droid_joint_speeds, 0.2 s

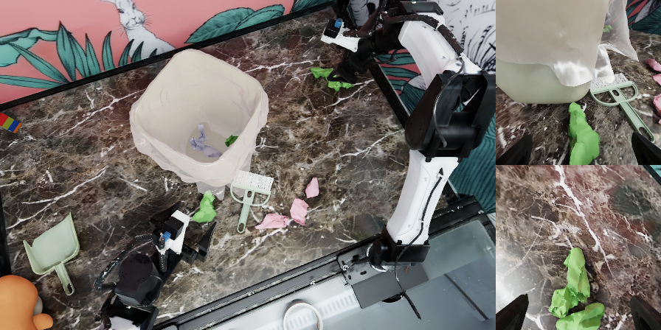R joints -21 134 115 -57 -29 -68, 505 -414 78, 37 37 -85, 76 -65 5, 98. L joints -35 82 6 56 13 6, 239 81 77, 60 -72 -34, -76 -64 1, 92. Camera 131 -10 750, 26 -10 -96, -36 -93 0

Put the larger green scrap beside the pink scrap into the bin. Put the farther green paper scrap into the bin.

[0.00, 0.00, 0.00, 0.02, -0.02, 0.02, 0.00, 0.00, 0.00, 0.00, -0.01, 0.00, 0.00, 0.06]
